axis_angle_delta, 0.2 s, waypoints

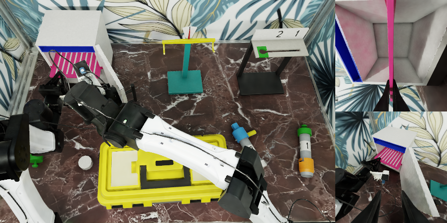R 358 192 246, 75 40 -53, 48 -88 1, 41. L 498 351 128, 100 -4 3, 3 0 -100, 5. Camera -3 -2 843, 45 0 -89, -1 -100 0

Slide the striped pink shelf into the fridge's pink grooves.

right position: 0.0 0.0 0.0; rotation: 0.88 -0.41 -0.23 0.1; gripper: 4.0
left position: 2.3 -0.3 0.0; rotation: -0.80 0.53 -0.26 0.4; gripper: 0.0
